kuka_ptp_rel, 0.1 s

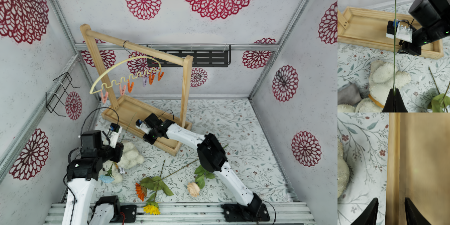R joints 49 146 126 -39 -8 -9, 389 178 48, 27 49 -83, 87 -49 0, 41. L joints 5 45 51 -52 18 16, 234 272 232, 68 -26 -69, -34 -94 1, 1. Camera -122 59 891, 64 -1 -77, -1 -100 0

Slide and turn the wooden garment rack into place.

R: PTP_REL {A1 0.05, A2 0.13, A3 0.11, A4 -0.32, A5 0.17, A6 -0.06}
R: GRIP(28.3)
L: GRIP(0.0)
